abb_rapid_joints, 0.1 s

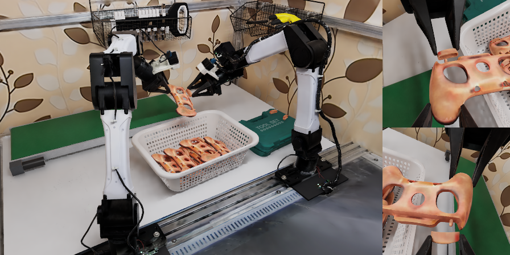R joints 7 101 69 -21 -62 -73, 376 -102 189, 17 92 -35, 92 -2 39, 29. L joints -27 122 121 -66 40 80, 395 -7 216, 1 -71 -70, -91 29 -30, 28. Camera -474 383 634, 74 -42 -52, -49 -87 -1
T_ROB_R: MoveAbsJ [6.9,100.6,69.2,-20.8,-62.3,-73.1], vmax, fine, tool0;
T_ROB_R: g_MoveTo 29.4;
T_ROB_L: MoveAbsJ [-27.0,122.5,121.5,-65.6,40.1,79.8], vmax, fine, tool0;
T_ROB_L: g_MoveTo 28.1;

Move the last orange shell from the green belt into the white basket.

T_ROB_R: MoveAbsJ [7.5,100.4,69.4,-19.2,-62.3,-71.5], vmax, fine, tool0;
T_ROB_R: g_MoveTo 0.0;
T_ROB_L: g_MoveTo 0.0;
